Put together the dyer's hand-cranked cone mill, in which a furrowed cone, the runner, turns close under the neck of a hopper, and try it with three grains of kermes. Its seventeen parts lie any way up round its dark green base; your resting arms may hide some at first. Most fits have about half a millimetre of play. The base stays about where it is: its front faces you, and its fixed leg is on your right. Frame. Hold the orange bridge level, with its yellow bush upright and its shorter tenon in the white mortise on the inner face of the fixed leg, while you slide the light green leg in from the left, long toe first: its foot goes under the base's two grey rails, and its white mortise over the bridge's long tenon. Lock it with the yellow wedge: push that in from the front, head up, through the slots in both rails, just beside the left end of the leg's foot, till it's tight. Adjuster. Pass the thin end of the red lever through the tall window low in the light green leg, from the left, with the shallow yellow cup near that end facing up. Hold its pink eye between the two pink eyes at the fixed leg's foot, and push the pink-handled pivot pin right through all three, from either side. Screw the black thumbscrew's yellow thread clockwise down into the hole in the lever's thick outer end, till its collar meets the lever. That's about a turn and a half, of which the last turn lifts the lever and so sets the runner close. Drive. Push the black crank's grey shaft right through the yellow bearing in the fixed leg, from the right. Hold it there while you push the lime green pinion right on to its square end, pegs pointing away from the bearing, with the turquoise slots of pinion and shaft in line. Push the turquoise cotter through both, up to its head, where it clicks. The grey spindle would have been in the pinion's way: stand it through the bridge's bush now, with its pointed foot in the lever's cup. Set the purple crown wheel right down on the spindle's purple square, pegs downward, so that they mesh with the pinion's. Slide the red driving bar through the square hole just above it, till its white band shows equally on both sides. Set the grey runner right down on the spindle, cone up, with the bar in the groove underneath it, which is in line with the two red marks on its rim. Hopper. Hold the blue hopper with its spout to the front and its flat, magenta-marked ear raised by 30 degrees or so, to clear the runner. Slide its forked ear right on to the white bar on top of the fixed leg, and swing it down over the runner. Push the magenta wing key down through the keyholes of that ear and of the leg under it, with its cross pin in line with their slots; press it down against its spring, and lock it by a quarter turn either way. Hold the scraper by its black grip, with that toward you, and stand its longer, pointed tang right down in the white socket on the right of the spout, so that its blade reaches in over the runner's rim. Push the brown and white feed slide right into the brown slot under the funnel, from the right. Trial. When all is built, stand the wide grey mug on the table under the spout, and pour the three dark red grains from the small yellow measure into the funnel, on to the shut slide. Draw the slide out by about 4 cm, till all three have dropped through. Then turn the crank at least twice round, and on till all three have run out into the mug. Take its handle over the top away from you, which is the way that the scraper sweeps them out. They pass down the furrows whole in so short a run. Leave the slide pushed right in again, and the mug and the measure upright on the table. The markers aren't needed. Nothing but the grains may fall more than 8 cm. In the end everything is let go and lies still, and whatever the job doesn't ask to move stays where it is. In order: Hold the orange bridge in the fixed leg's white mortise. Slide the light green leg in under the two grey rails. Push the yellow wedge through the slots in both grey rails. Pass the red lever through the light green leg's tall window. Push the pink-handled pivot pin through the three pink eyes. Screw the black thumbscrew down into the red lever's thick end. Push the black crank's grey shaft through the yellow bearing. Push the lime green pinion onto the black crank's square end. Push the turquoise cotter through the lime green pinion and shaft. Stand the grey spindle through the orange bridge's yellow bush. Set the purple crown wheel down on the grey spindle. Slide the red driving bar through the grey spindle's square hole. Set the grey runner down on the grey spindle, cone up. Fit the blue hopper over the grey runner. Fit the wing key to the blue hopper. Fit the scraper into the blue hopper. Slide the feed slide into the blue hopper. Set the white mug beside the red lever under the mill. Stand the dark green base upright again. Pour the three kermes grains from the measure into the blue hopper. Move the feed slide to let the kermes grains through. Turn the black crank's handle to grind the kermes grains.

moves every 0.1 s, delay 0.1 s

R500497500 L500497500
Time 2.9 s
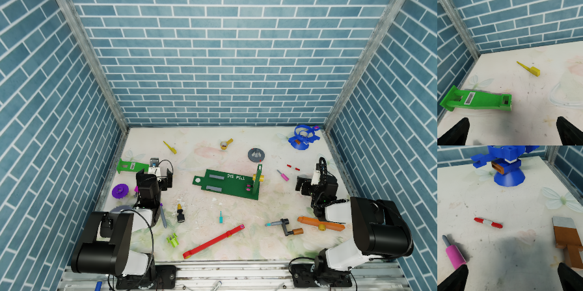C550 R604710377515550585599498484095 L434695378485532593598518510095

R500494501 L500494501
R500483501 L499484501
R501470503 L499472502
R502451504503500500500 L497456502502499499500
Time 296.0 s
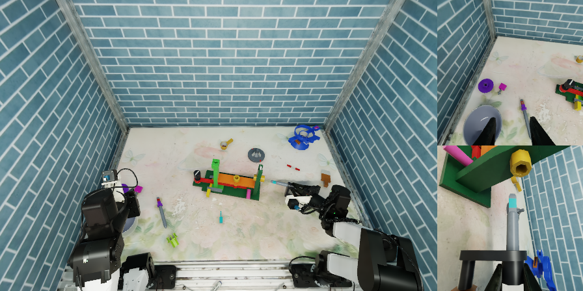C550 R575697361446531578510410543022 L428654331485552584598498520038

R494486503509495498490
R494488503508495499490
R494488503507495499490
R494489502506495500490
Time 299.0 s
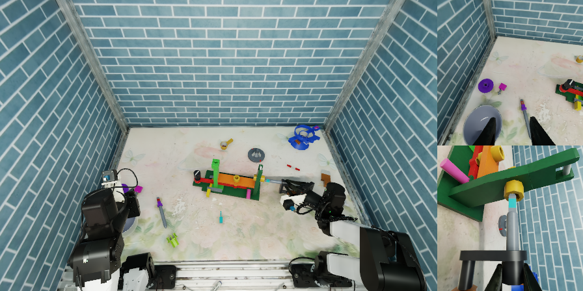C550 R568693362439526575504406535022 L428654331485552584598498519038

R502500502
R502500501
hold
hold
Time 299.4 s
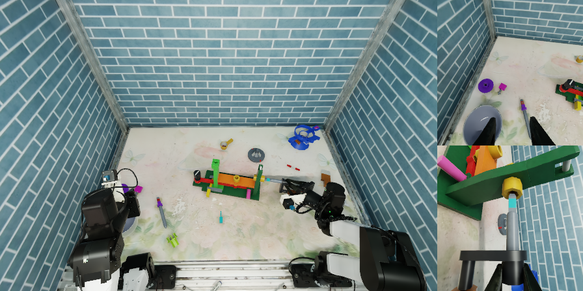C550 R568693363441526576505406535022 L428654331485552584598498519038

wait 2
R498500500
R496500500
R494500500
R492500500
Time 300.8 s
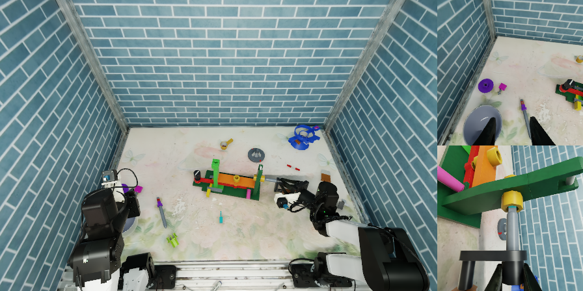C550 R563693364441526576505407535022 L428654331485552584598498519038

R492499502
R491499502
R491499502
R491500502
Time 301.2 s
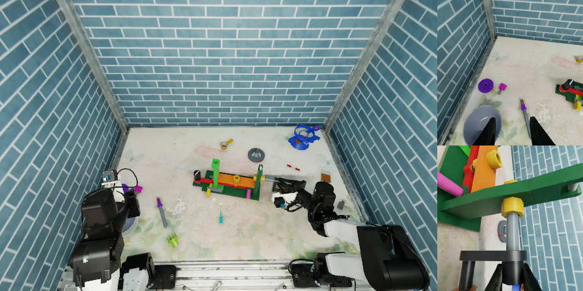C550 R560693364441526577505407535022 L428654331485552584598498519038

R491500502
R491500502
R492500501
R491500501
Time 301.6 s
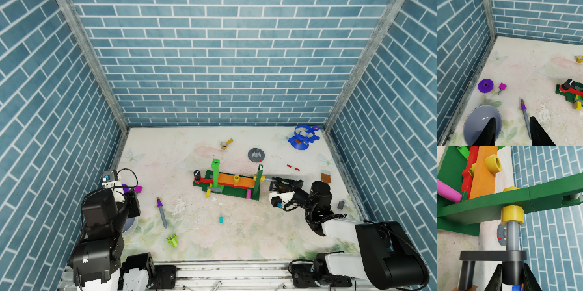C550 R558693365441526577505406535021 L428654331485552584598498519038

R491500502
R491500502
R491500502
R491500502
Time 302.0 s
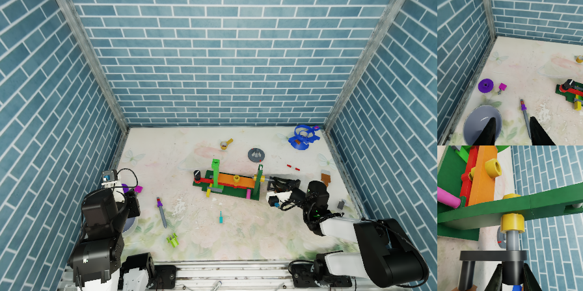C550 R555693365441526577505406535021 L428654331485552584598498519038

R491500501
R491500501
R491500501
R492500501
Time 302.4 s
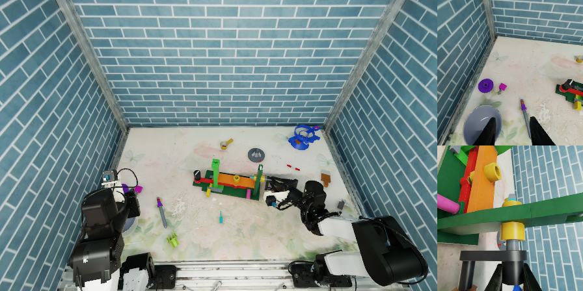C550 R553693366441526577505406535021 L428654331485552584598498519038

R492500502
R491500501
R490500502
R490500502
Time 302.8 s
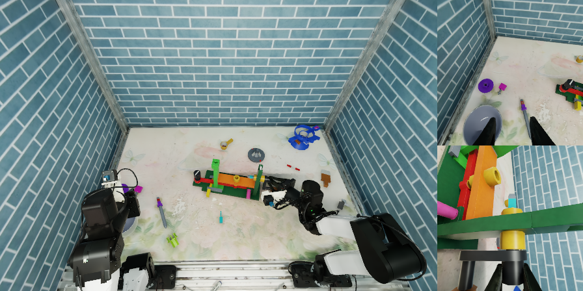C550 R551693366441526577505406535021 L428654331485552584598498519038

R500500500
R500500500500500500490
hold
hold
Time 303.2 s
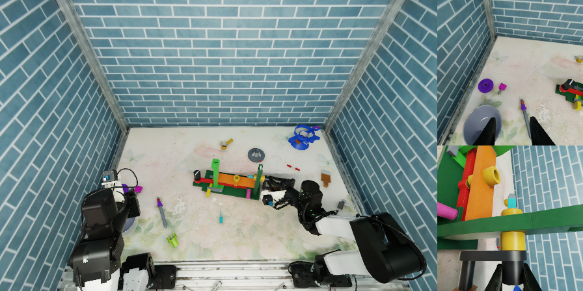C550 R551693366442526578505406535021 L428654331485552584598498519038

R499500500500500500519
R499500500500499500519
R499500500500499500515
hold
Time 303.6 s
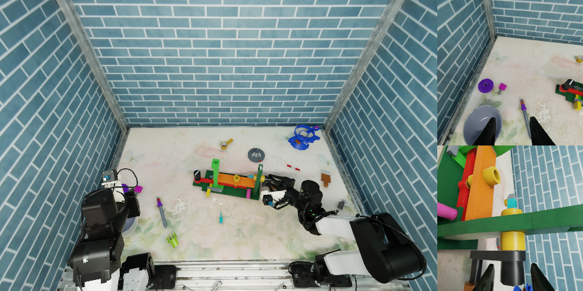C550 R551693366442526578505406535039 L428654331485552584598498519038

hold
hold
hold
hold
hold
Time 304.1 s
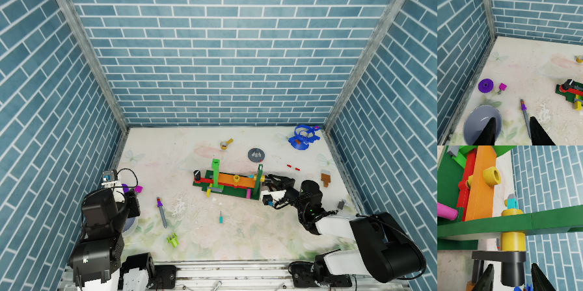C550 R551693366442526577505407535040 L428654331485552584598498519038

hold
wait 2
R502501500499500500500
R503501501498500501500
R503501500494497503500
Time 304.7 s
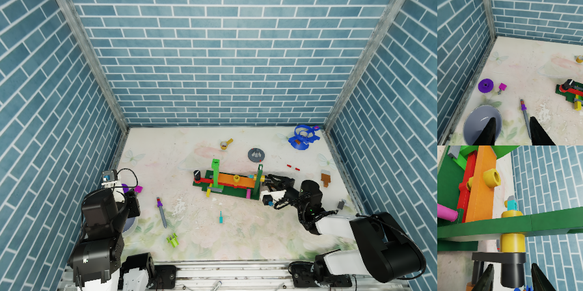C550 R550693366441526577505407535040 L428654331485552584598498519038

R504503500491495505500
R504504498486493507500
R501507495483491509500
R499508493480489510500
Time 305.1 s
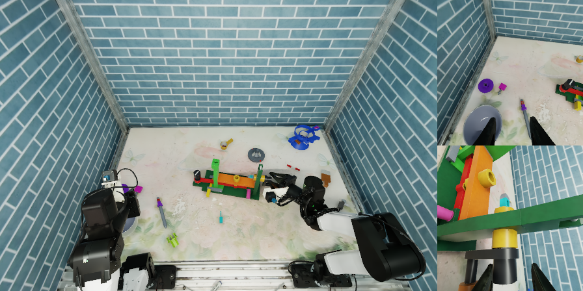C550 R552691368437527573508409540040 L428654331485552584598498519038

R497508492479488511500
R496508492480489510500
R495507492481490510500
R496506491485492508500
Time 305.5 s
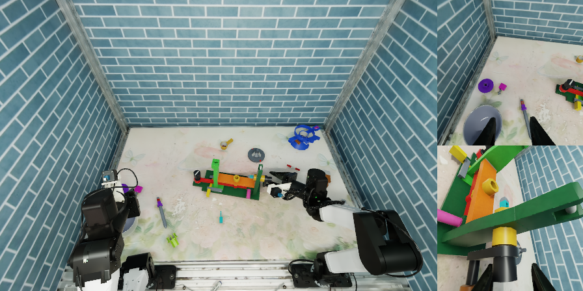C550 R552692368428531562511416554040 L428654331485552584598498519038

R497506491487494507500
R498506491490496505500
R498506493492497503500
R499507494493499502500
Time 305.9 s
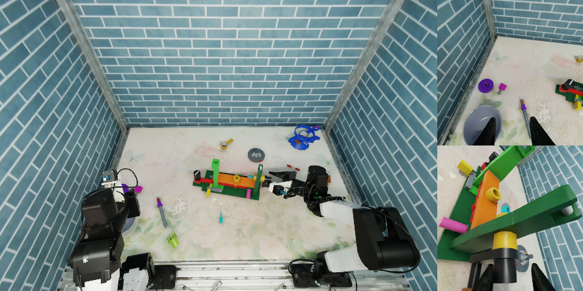C550 R551692368423531556512421560040 L428654331485552584598498519038

R500507494493499501500
R501508494493500501500
R501507495494500501500
R501504497496500501500
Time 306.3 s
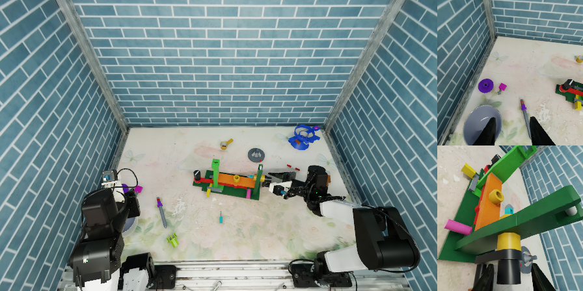C550 R550693367422532554512423563040 L428654331485552584598498519038

R500502498
R500501499
hold
hold
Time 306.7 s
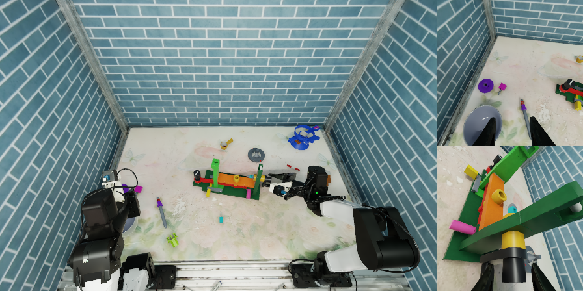C550 R550693366422533553513425565040 L428654331485552584598498519038

hold
R500500501501500500469
R500500501501500500469
R500500500501500500483
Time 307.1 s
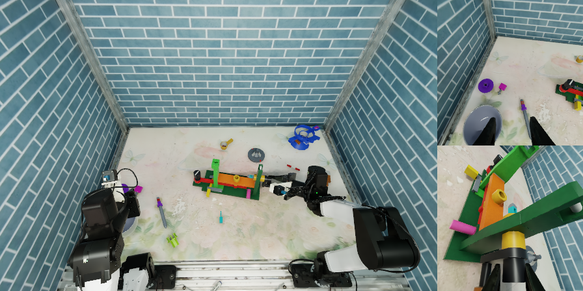C550 R550693366422533553513425565024 L428654331485552584598498519038

R500501500500500499488
R500501500500500499488
R500501500500500499488
hold
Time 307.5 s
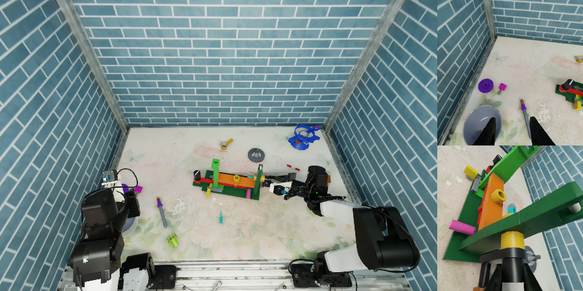C550 R550693366422533553513425565022 L428654331485552584598498519038

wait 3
L504502502497504502527
L509505505495508504527
L517507506490517508515
L523509507486523511500
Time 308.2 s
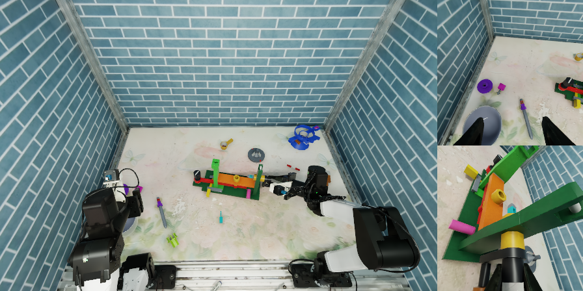C550 R550693366422533553512425565022 L430654331487554583599500515064

L529510504482530515500
L537512501481537517500
L540513496480541519500
L540515493480543519500
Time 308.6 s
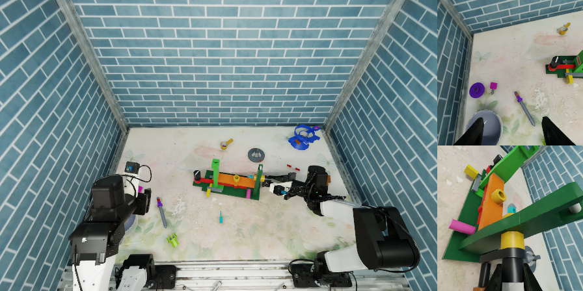C550 R550693366422533553512425565022 L438656334502565576598515484064

L539514489481545519500
L538514485482545519500
L538513480484547518500
L537511477485547517500
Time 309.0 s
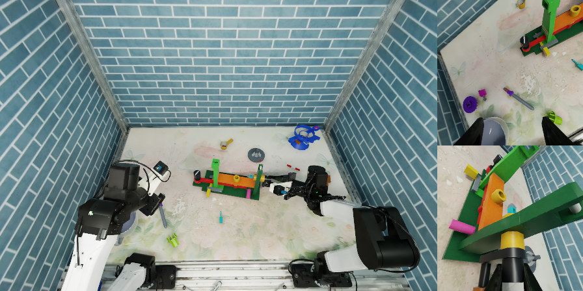C550 R550693366422533553512425565022 L450659334518578559577526442064

L535511474485547516500
L534511473485548515500
L529518472486548516500
L524523472487548516500
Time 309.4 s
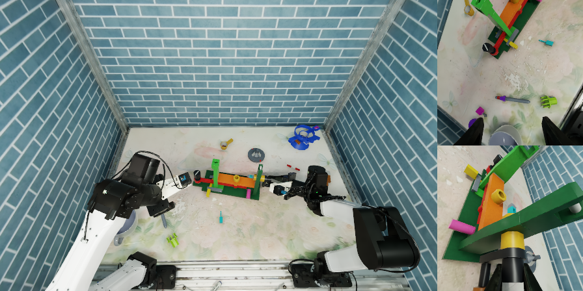C550 R550693366422533553512425565022 L460661330527587542542528414064

L514537473489547518500
L506548475491546520500
L495560475493544521500
L489565478495542521500
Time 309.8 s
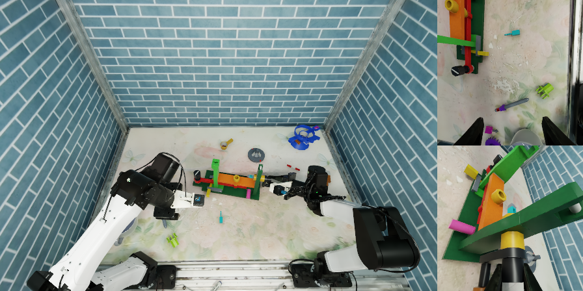C550 R550693366422533553512425565022 L467672325523595519488522403064

L484560483497538519500
L484552485498535516500
L484542486499531514500
L484538484498528512500
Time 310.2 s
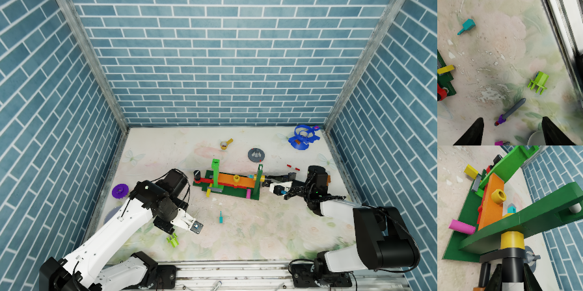C550 R550693366422533553512425565022 L463691321511599510451514414064

L483535482497526512500
L481534481496524512500
L481531480495522511500
L481527480494520511500
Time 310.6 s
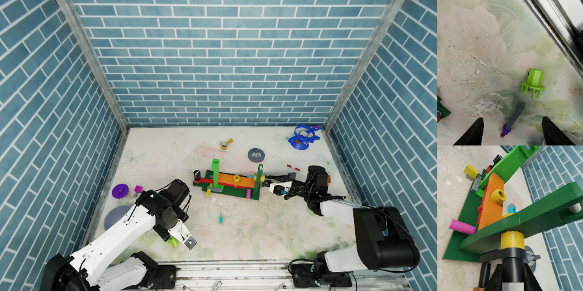C550 R551693366422533553512425565022 L460702318504600509431509428064

L484520482494515509500
L487514484495511508500
L489509486495507506500
L490506486494504505500
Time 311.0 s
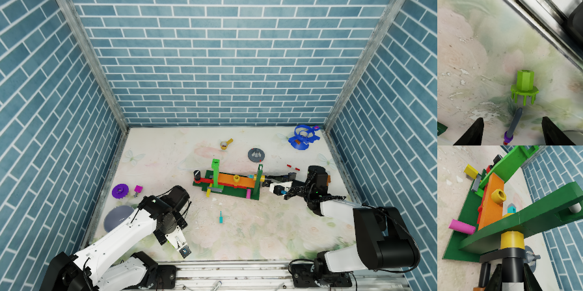C550 R551693366422533553512425565022 L457707317500600509421505439064

L490504486494502505500
L490505485493501505500
L490504485493501505500
L490505484493501504500
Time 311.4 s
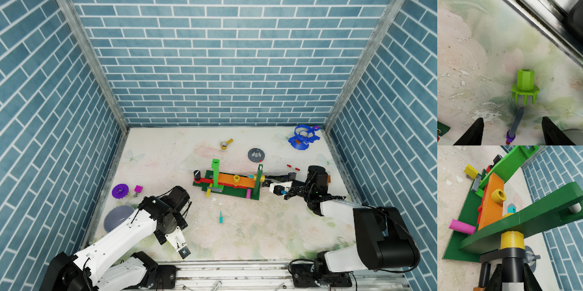C550 R551693366422533553512425565022 L457707317499600510420505441064

L491504485493500504500
L492504487494500504500
L495501491496500503500
L497501494497500502500
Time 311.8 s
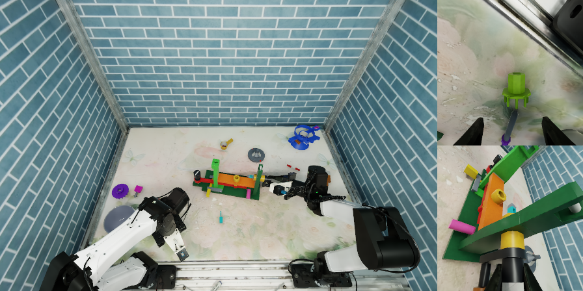C550 R551693366422533553512425565022 L455708315497600506419501441064

L498501497
hold
hold
hold
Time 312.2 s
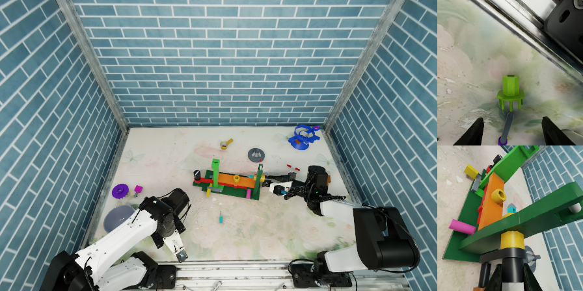C550 R551693366422533553512425565022 L455708313495600503419498441064

hold
L501503501
L501505501
L501513502502500500500
L502520504
L503524506503500499500
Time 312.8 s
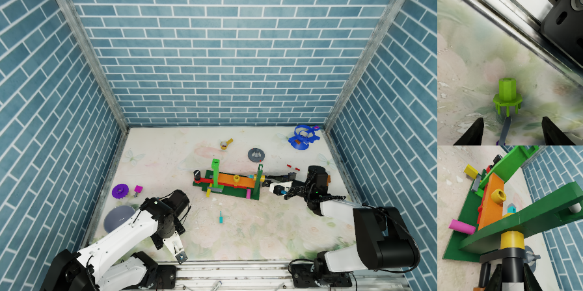C550 R551693366422533553512425565022 L454711312494600502419496442064

L504524509504499499500
L506519512505499498500
L505516512505498498500
L506510511505499497500
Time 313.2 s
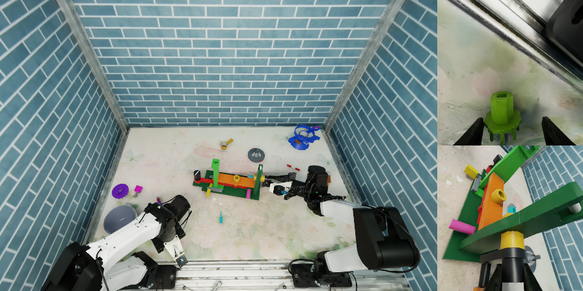C550 R551693366422533553512425565022 L453718312492600501419494442064

L505506510505499497500
L505502509504499497500
L504501507503499498500
L503500506503499498500
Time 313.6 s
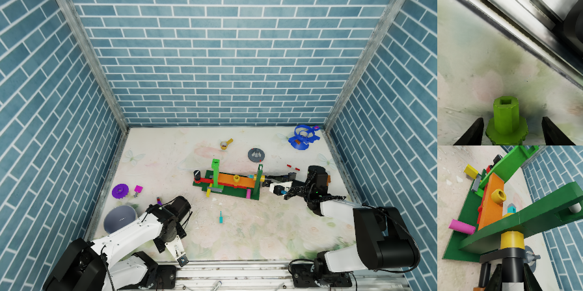C550 R551693366422533553512425565022 L454720313493600503419496442064

L503500505
L502500505
L502500504
L502500503
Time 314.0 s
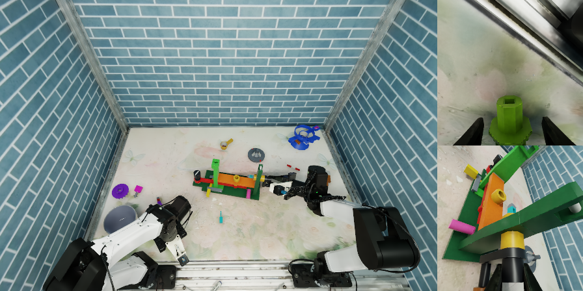C550 R551693366422533553512425565022 L454721314494600504419498442064

hold
hold
hold
hold
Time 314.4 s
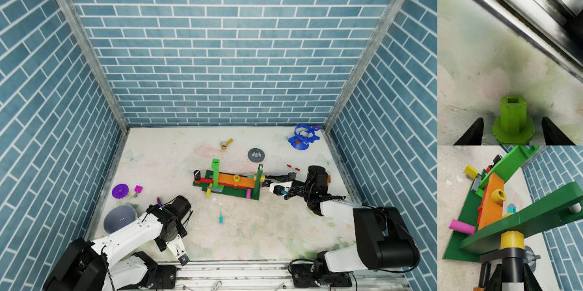C550 R551693366422533553512425565022 L455721314495600505419499442064

L500499499500499500463
L499500499500500500463
L499500499500500501479
L499500499499500501488
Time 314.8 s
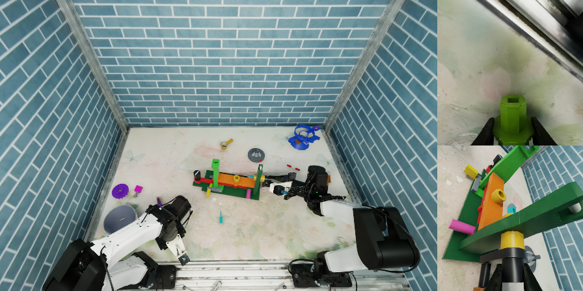C550 R551693366422533553512425565022 L455720314495600506419499441040

L500500500499500501488
L499500500499500500488
R500500500499500501490 L501493501
R500500500497500501490 L502487502500501500490
R500501500491500502490 L504477502
R500501500486499502490 L506469502
R500501499480499504490 L514460504502500499490
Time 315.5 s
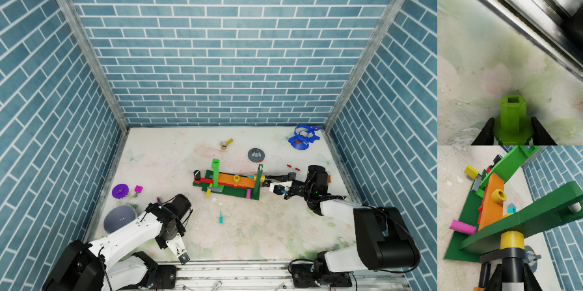C550 R550693366422534552513427567022 L455717315495600506419499441040

R500502498476499504490 L522455505502499499490
R499502498474500505490 L535457514505495496490
R500502498473500506490 L543463523507491494490
R499502498472500507490 L549473537511486490490
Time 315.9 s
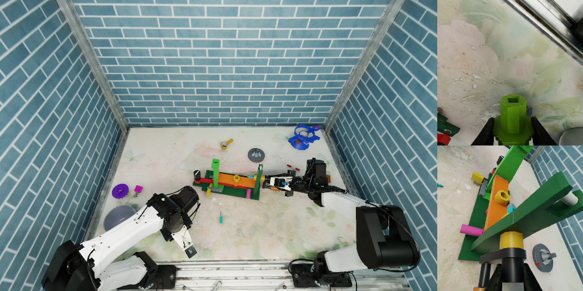C550 R551693367421542544514443581022 L464704319499599511419505441040

R499502498472499507490 L554478549515483486490
R499502498472500507490 L559479561519480481490
R500502497472500507490 L564477568522480477490
R500501497475500506490 L567472571523480473490
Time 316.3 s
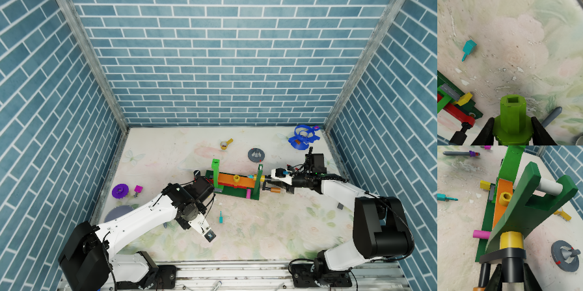C550 R551694367418548532517467593022 L478700330505598521430518431040

R499501497477500506490 L570468572524480471490
R500501497482500505490 L568464568523481471490
R500501497486500504490 L565462564522482471490
R500501498491500504490 L558461557520484472490
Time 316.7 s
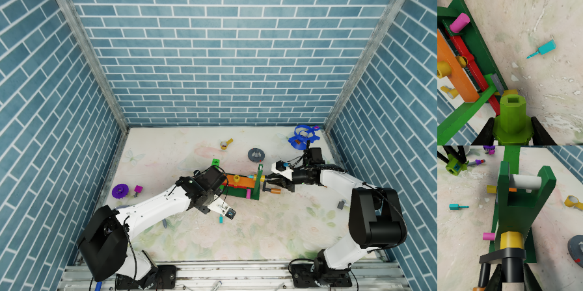C550 R551694367417551522518486597022 L495696347519590539449543425040

R500501498494500503490 L552461552518486473490
R499501498495500503490 L548462547516488474490
R499501498496500503490 L546462543515490475490
R499501498496500503490 L540466542514491477490
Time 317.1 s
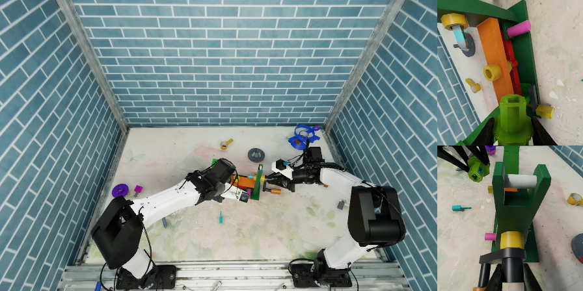C550 R551694366417551521518490598022 L507692359528581552468559426040

R499501498497499503490 L536470541513492479490
R499501499498499502490 L529479537512494483490
L524486533510496486490
L521488525509498489490
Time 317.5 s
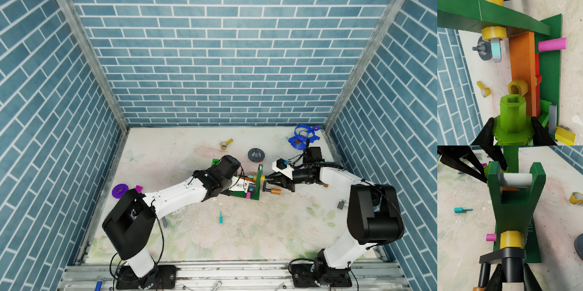C550 R551694366416550520519493598022 L514692366534575557480565427040

L519488520508498490490
L517486516508498491490
L515485513508499492490
L513485512507499493490
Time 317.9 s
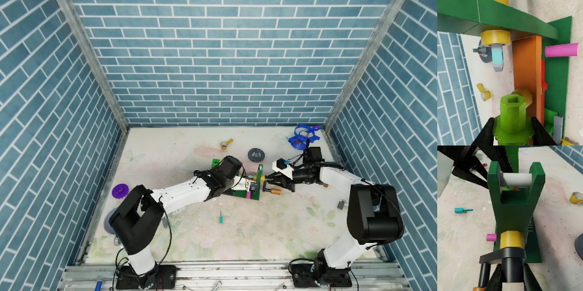C550 R551694366415550520519493598022 L516695369535573559482566427040

L511485511507499493490
L510485511506499494490
L510485511506499494490
L509486510506499494490
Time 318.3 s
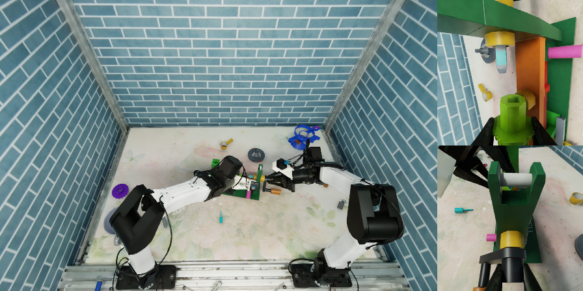C550 R551694366415550519518493598022 L517694369535572559483567428040

L509486510506499494490
L509486509505499494490
L507489508504499495490
L505491505503499496490
